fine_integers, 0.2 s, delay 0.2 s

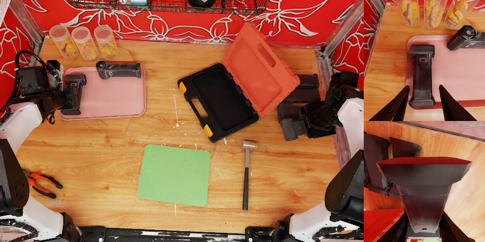R 331 -408 88, 17 0 -99, -97 -20 -17, 50. L 440 367 75, 60 0 -80, 3 -100 2, 60. Camera -2 -4 852, 41 -1 -91, 0 -100 2
33074,-40763,8806,-23394,19180,-1958,4955,44020,36672,7497,29718,621,9882,5980

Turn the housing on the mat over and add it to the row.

32041,-42240,7623,-21340,22121,1387,766,44036,36863,7402,29863,709,9953,5962
